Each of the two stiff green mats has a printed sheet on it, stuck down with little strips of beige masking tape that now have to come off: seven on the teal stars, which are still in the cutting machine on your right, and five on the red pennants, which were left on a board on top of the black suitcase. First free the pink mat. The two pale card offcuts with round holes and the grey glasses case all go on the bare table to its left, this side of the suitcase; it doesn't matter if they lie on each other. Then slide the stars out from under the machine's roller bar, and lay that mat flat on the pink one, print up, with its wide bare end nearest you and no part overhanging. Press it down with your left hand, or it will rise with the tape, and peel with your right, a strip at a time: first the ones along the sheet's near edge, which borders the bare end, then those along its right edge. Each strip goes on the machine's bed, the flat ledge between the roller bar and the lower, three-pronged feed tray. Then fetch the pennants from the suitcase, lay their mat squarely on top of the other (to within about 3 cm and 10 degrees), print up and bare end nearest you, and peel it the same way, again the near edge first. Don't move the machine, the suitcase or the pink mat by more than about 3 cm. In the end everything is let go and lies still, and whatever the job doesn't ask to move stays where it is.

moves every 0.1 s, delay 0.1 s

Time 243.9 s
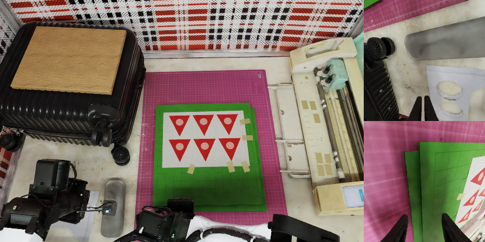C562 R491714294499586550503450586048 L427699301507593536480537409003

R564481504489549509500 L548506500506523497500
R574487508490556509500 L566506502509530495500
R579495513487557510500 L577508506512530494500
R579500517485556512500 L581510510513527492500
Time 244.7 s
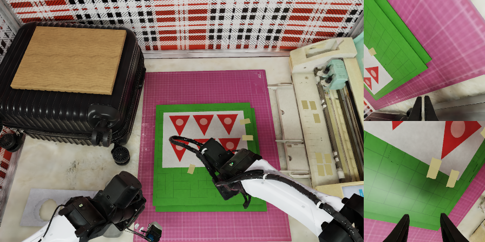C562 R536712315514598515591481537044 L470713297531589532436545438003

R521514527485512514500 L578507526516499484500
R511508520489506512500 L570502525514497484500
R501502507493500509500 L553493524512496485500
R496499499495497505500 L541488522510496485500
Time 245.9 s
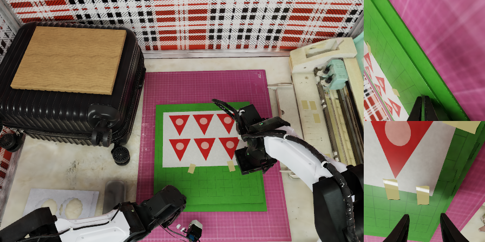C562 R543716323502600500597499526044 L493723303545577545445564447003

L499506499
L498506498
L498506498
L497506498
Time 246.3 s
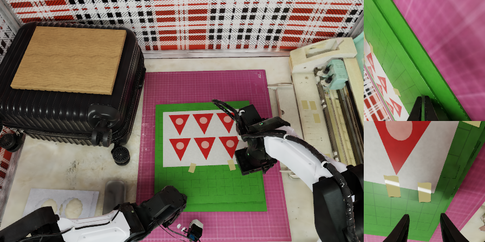C562 R543716323502600499597499526044 L493723304546576546446565447003

L496506498
L496506497
L496506497498500503500
L496506497498500503500
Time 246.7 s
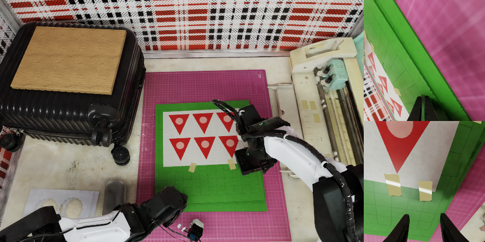C562 R543716323502600499597499526044 L493723304546575547446566447003

R495498512502502500500 L496501498498500503500
R490497523505503501500 L497497499498500503500
R481495547510506501500 L498492500498500503500
R475493563514510502500 L500487501
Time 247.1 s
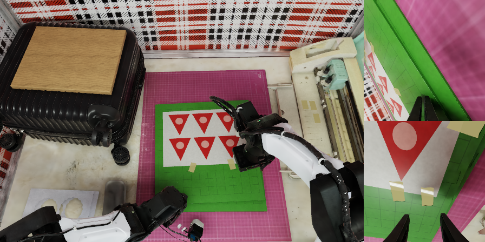C562 R540715329501600502597499525044 L493723304545576547446565447003

R469493578517512502500 L501483502
R469493584518513502500 L503479503
R470496585517513501511 L505479505
R471498584517513500511 L507479506502500496500
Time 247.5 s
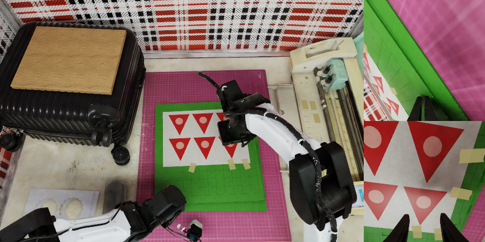C562 R530713350498599516599500517046 L492723303541580544442560445003

R473501581515513500519 L509479507503500495500
R474503578513512499513 L511479507503501494500
R480504564510511499515 L511479508503500494500
R487505550508509498508 L512479508503500494500
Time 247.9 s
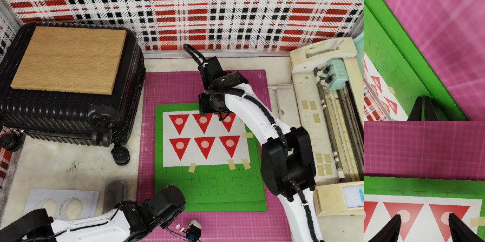C562 R518714378497594533600501507068 L491723302540581543441559444003

R494511533504508497510 L512481507503501494500
R498517524506507498506 L509486505502501495500
R503517510502505498500 L504494502
R506515501499504497500 L502498501
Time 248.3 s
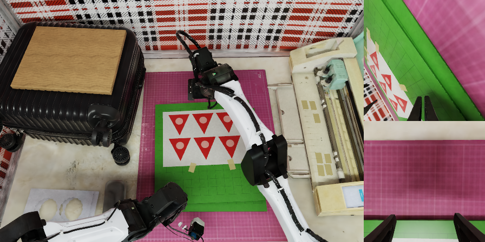C562 R512716391497591542600503502079 L493718304543578545444563446003

R506505501500503497500 L502499501
R504501504502503498500 L502499501
R504501504502503498500 L501499501
R504501504502503498500 L501499501
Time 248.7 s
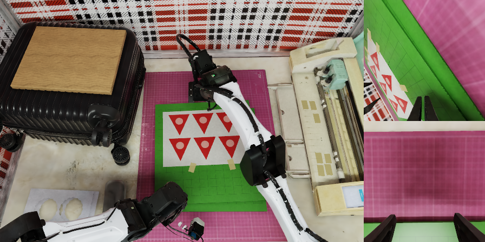C562 R513718391498591540600501501079 L494718304544578545444563446003

R503501504
R501501503
R500502503
R499502502
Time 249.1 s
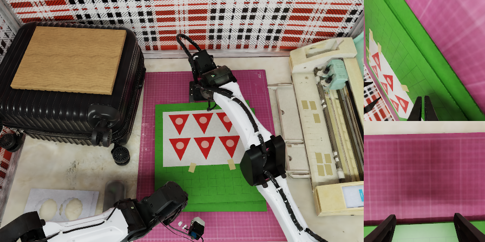C562 R514718391501591542600500499079 L494717304545577545444563446003

hold
hold
hold
hold
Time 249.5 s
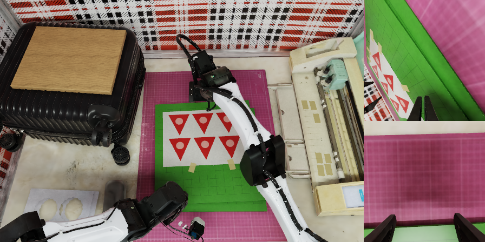C562 R514718392501591542600500499079 L494717304545577545444563446003

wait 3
R499499502501499500500
R498499503502500500500
R497500504504500500500
R497502504505500499500
R498503503507500499500
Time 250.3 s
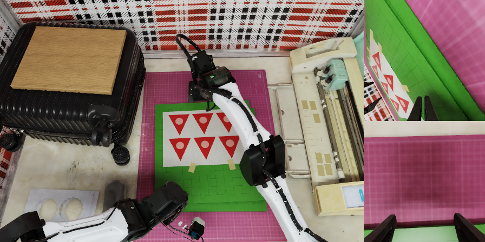C562 R513718392501590544600500499079 L494717304545577545444563446003

R501506497506500499500
R506510489503500497500
R507509488504500498500
R507507490505500499500
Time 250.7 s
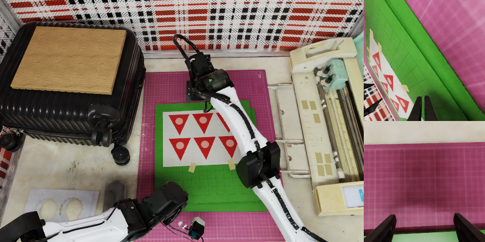C562 R512718393501588547600499499079 L494717304545577545444563446003

R507507491505500500500
R506507491506500500500
R505505492506500501500
R504502493507500501500
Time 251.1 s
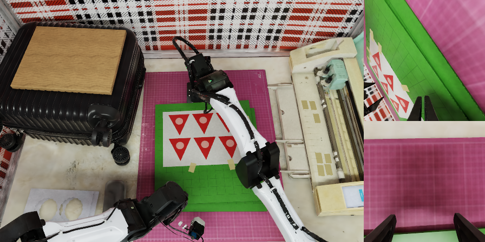C562 R512720393503589546600498498079 L494717304545577545444563446003

R503499495508499502500
R503498495508499502500
R503498496508499502500
R503498495508499502500
R503498495508499502500
R503498495508499502500
R502498495508499502500
R502498495508499502500
R503498495508499502500
R502498495508499502500
R502498495508499502500
R502498495508499502500
R502498495508499502500
R502498495508499502500
R502498495508499502500
R502498495508499502500
R502498495508499502500
R502498495508499502500
R502498495508499502500
R502498495508499502500
R502498495508499502500
R502498495508499502500
R499497501500500502500
R499498501499499503500
R499500500498499503500
R498502498498499503500
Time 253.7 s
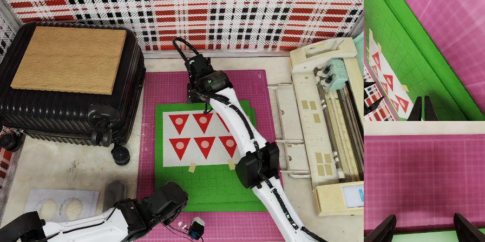C562 R512720392502589545600498498079 L494717304545577545444563446003

R499504497497499502500
R500505496496499501500
R501507495496500501500
R502510494495500501500
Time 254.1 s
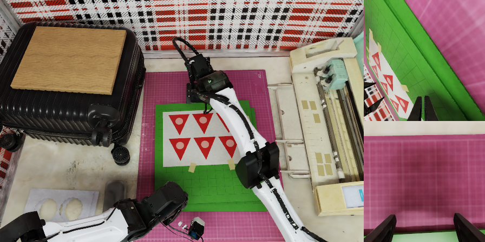C562 R512720392501589545600499499079 L494717304545577545444563446003

R502510492494500501500
R503510491493500500500
R503510489493500500500
R504511487492500500500
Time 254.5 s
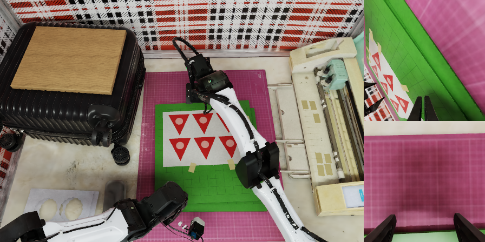C562 R511721392501589545600500499079 L494717304545577545444563446003

R504510485491500500500
R503509485491500500500
R502508485491500500500
R502507484491500500500
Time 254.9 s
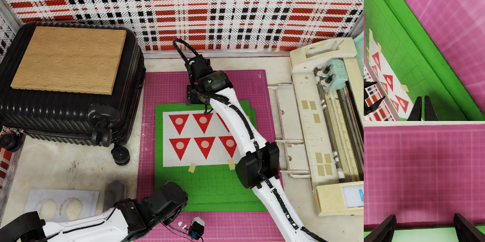C562 R512722390501591542600500499079 L494717304545577545444563446003

R503507482490500500500
R503507480489499499500
R502506479489499499500
R502505478489499499500
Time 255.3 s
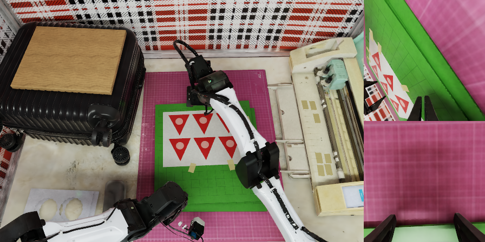C562 R512722389500592539600500499079 L494717304545577545444563446003

R503505475488500499500
R503505475487500499500
R502497479490500500500
R502490484493500500500
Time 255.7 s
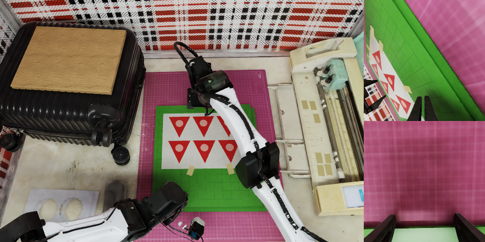C562 R512722386501594535600500498079 L494717304545577545444563446003

R503484486495500499500
R503479488497499499500
R503476490498499499500
R502475491499499499500
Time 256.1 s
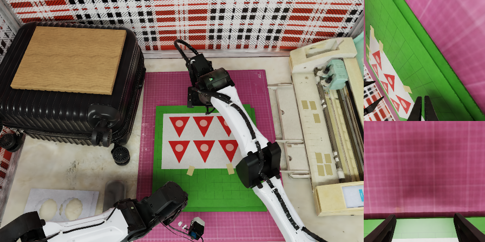C562 R513719385501594535600500498079 L494717304545577545444563446003

R502479493
R502485493
R502491492497499498500
R502495491497499498500
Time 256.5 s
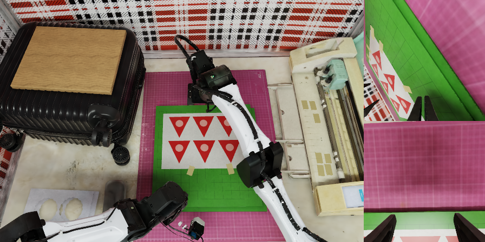C562 R513714385500593537600501498079 L494717304545577545444563446003

R502497491496499498500
R503499491496500498500
R502500492496500498500
R502503492496500498500
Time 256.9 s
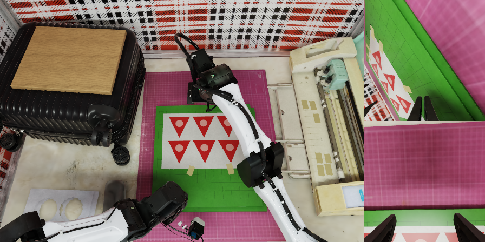C562 R512711385499592538600502498079 L494717304545577545444563446003

R503511492495500497500
R504520492493500496500
R504523493493500496500
R503518496495500498500
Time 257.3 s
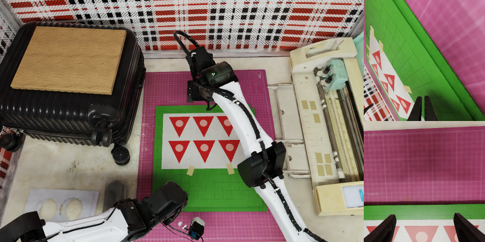C562 R513712383501594534600499498079 L494717304545577545444563446003

R500504502
R499500504
R500503502
R501512499
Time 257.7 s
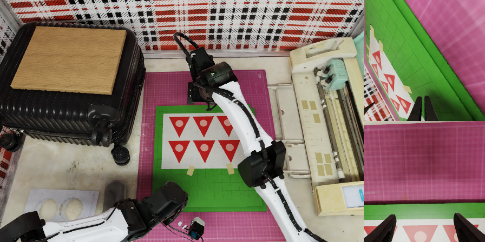C562 R513710384500593536600501498079 L494717304545577545444563446003

R501512498
R501512498
R500510498
R500506499
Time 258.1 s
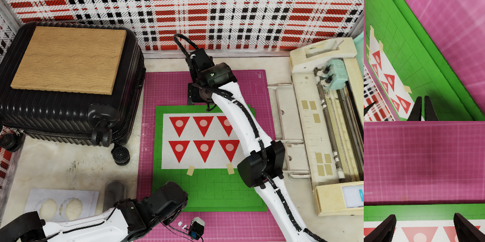C562 R513712383501594535600500498079 L494717304545577545444563446003

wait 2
R499498499
R499498499
hold
R500498499
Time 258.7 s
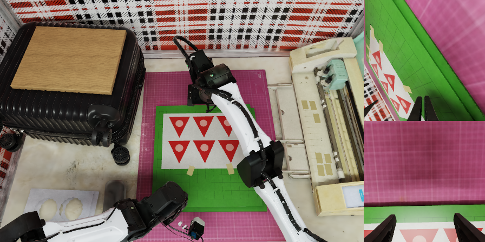C562 R513713383501594534600499498079 L494717304545577545444563446003

R500497499500499500500
R501495498499499500500
R503493496498498499500
R504490494497497499500
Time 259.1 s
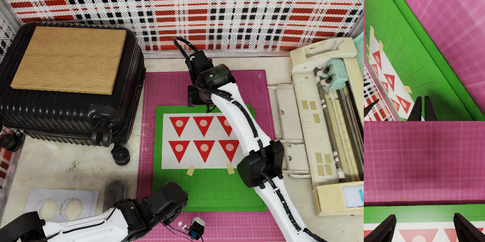C562 R513715382502595532600498499079 L494717304545577545444563446003

R503479495500496500500
R504470496501496501500
R507469492500496501500
R511473485498495500500
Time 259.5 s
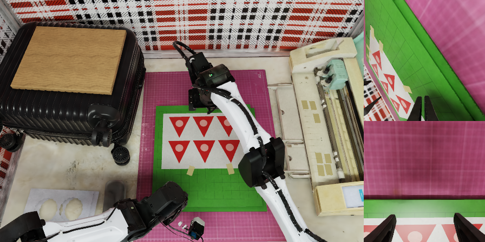C562 R514715380503596527600497502079 L494717304545577545444563446003

R515477479496495500500
R519483473495495499500
R523502463490494497500
R525508455488494497500
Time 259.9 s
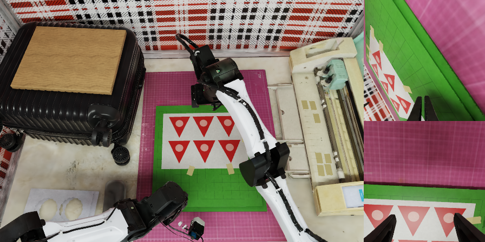C562 R517707375501597524600497507079 L494717304545577545444563446003

R527505451491494498500
R530504441491493499500
R535504428490493499500
R541505413488494498500
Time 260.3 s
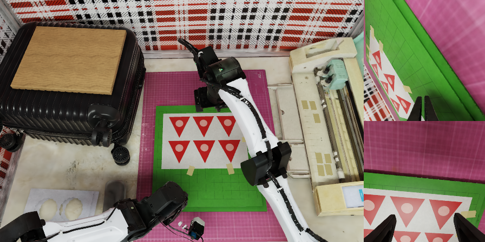C562 R519707373501598520599497512079 L494717304545577545444563446003

R546507397487494498500
R545507397487495498500
R545504397488497497500
R544499397489498497500
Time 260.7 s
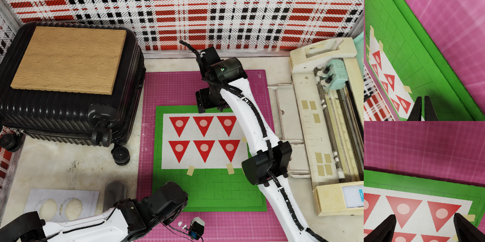C562 R520710373500598518599497517079 L494717304545577545444563446003

R544495397490499498500
R544494398491499498500
R544493398491500498500
R543489398492500498500
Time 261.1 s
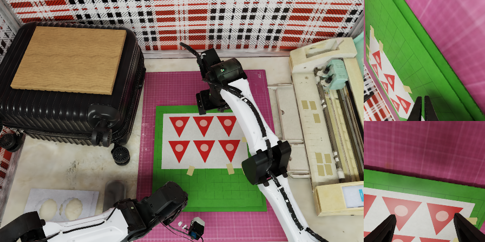C562 R520712373500599516598497518079 L494717304545577545444563446003

R542486398492500498500
R541485398493500498500
R541485398493500498500
R541485398493500498500
R541485398493500498500
R541485398493500498500
R541485398493500498500
R541485398493500498500
R541485398493500498500
R541485398493500498500
R541485398493500498500
R541485398493500498500
R541485398493500498500
R541485398493500498500
R541485398493500498500
R541485398493500498500
R541485398493500498500
R541485398493500498500
R541485398493500498500
R541485398493500498500
R541485398493500498500
R541485398493500498500
R541485398492500498500
R541485398493500498500
R541485398493500498500
R541485398492500498500
R541485398493500498500
R541485398493500498500
R541485398493500498500
R541485398492500498500
R541485398492500498500
R541486398492500498500
R548488382490498498500
R554491367489497498500
R560493353487496498500
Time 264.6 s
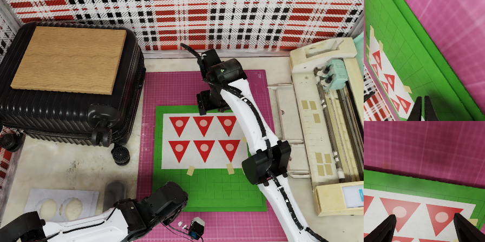C562 R520713373500599515598497519079 L494717304545577545444563446003

R565496340486496498500
R570498329485495498500
R574495321485496498500
R576488316486496498500
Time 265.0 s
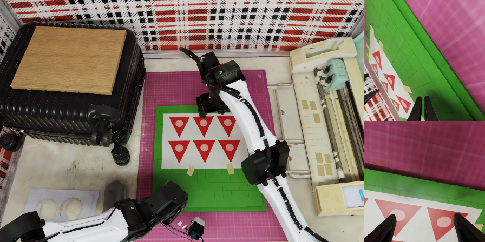C562 R520717372500599511598497522079 L494717304545577545444563446003

R578481312487497499500
R578478312488498499500
R578476312488498499500
R578474312489499499500
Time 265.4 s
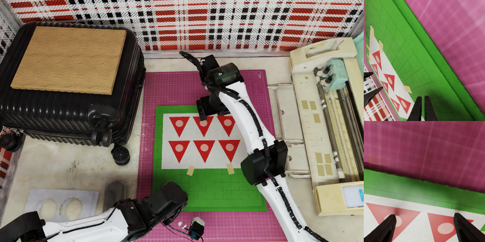C562 R520720372501600509597497524079 L494717304545577545444563446003

R577473312489499499500
R577471313489499499500
R575468313490499499500
R575468313490499499500
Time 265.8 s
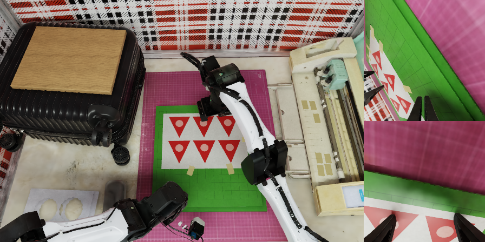C562 R521722372500600508597498524079 L494717304545577545444563446003

R575468313490499499500
R575468313490499499500
R575468313490499499500
R575468313490499499500
R575468313490499499500
R575468312490499499500
R575468313490499499500
R575468313490499499500
R574468312490499499500
R575468312490499499500
R574468312490499499500
R574468312490499499500
R574468312490499499500
R575468312490499499500
R574468312490499499500
R574468312490499499500
R575468312490499499500
R575468313490499499500
R575468312490499499500
R575468312490499499500
R502491495498500499500
R501481498501500500500
R495469513508500503500
R489457527516500507500
R487456532518500508500
R485467537519500508500
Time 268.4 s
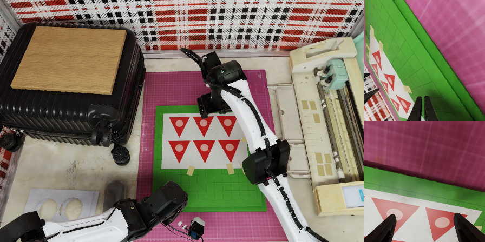C562 R521714373499599512597498524079 L494717304545577545444563446003

R493491518507500503500 L497502505
R501509499497500499500 L494504511500501501500
R505510488494500498494 L493508510
R506503486496500499494 L495511505500503500500
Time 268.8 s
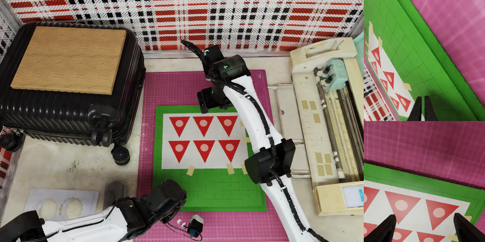C562 R521710372498599513597499524078 L492718306543577546445563445003

R510496476498500500489 L498515498500504500500
R511492475503500502492 L498516495500504500500
R511495473508500504487 L500514496500503499500
R514507466507499504491 L501512497501502498500
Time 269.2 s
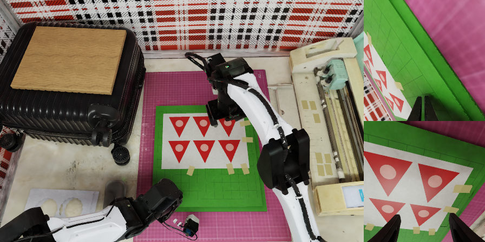C562 R528706356504600498597496525063 L489722306542579545443562446003

R519520452505499504487 L503508499501502498500
R521527446505499504492 L503506499
R521529447506500504490 L502506498
R519529452507500504494 L501506497
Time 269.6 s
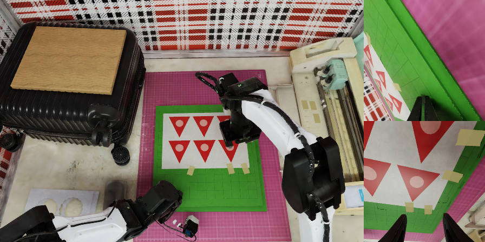C562 R536708337507599491597496525049 L490723306544577546445564447003

R514528465508500505494 L500506497
R511529473508500505500 L499506497
R505525486508500505500 L498506497
R502523494508500504500 L498506496498502501500
